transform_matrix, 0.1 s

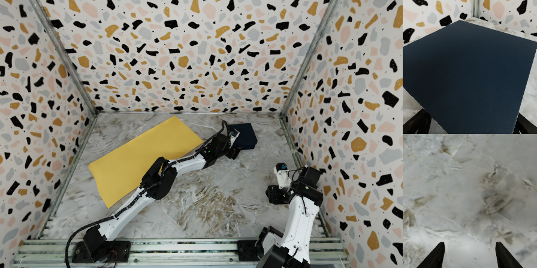R 190 -363 107, 48 9 -87, 8 -100 -6, 58. L 492 -245 31, 63 -67 -38, -73 -69 0, 84. Camera -145 -44 875, 64 -3 -77, -1 -100 2
right matrix: 0.871 0.077 0.484 0.190 0.038 -0.995 0.091 -0.363 0.489 -0.061 -0.870 0.107; gripper: 0.058
left matrix: 0.268 -0.726 0.634 0.492 -0.276 -0.688 -0.671 -0.245 0.923 0.004 -0.385 0.031; gripper: 0.084

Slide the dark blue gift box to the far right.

right matrix: 0.855 0.058 0.515 0.196 0.049 -0.998 0.031 -0.376 0.516 -0.002 -0.856 0.112; gripper: 0.059
left matrix: 0.258 -0.731 0.632 0.511 -0.280 -0.683 -0.675 -0.240 0.925 -0.003 -0.381 0.027; gripper: 0.083
